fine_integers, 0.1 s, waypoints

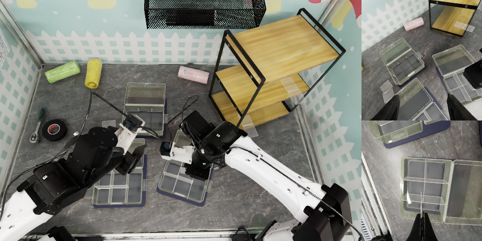R 212 -65 144, -3 27 -96, 96 -24 -10, 1. L 257 96 259, 67 -41 -62, -61 -78 -14, 65. Camera -5 -3 863, 47 -5 -88, -2 -100 4
21224,-6469,14366,-22951,-17650,-2119,69,25695,9633,25858,25130,-9592,12895,6462

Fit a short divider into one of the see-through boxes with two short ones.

21044,-8525,12813,-24027,-17441,-1740,0,25025,9684,25200,25131,-9844,12534,6518
